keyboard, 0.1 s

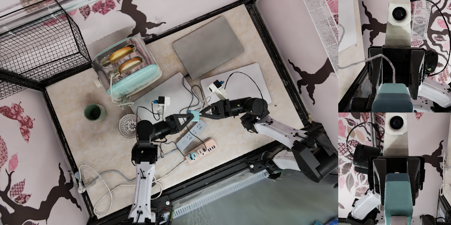R 128 727 48, -97 -10 -20, -10 99 -3, 42. L 76 724 32, 92 12 38, 11 -99 5, 26. Camera 959, 0 100 7, 100 0 0

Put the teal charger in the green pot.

R> r1 x42 L> x26
